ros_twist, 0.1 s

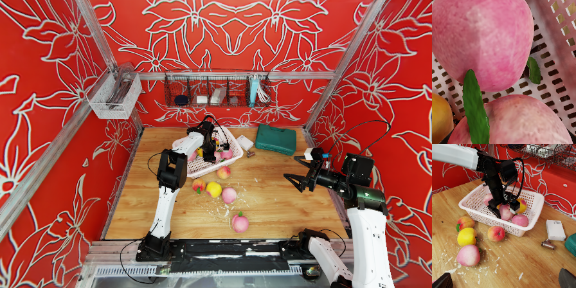R 212 -210 327, 60 74 -31, 78 -63 0, 88. L 474 81 52, 17 -31 -93, -98 1 -19, 78. Camera -132 74 869, 65 -1 -76, -1 -100 0

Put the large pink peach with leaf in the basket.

right_twist: {linear: {x: 0.000, y: 0.000, z: 0.000}, angular: {x: 0.00, y: 0.00, z: 0.00}}
right_gripper: {position: 0.088}
left_twist: {linear: {x: -0.003, y: -0.001, z: 0.005}, angular: {x: 0.00, y: 0.00, z: 0.00}}
left_gripper: {position: 0.037}
